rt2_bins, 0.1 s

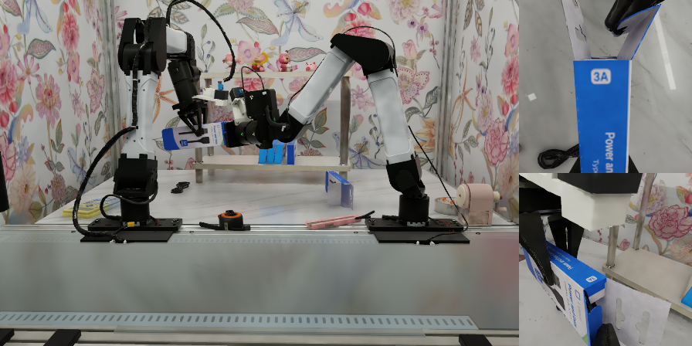R 267 117 189, 85 52 -10, 53 -85 7, 0. L 305 204 188, -10 -31 -95, -96 28 0, 21. Camera -1071 -17 333, 98 4 -19, 4 -100 -1

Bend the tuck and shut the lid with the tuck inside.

0 127 127 128 128 128 127 255 128 128 128 128 128 128 200
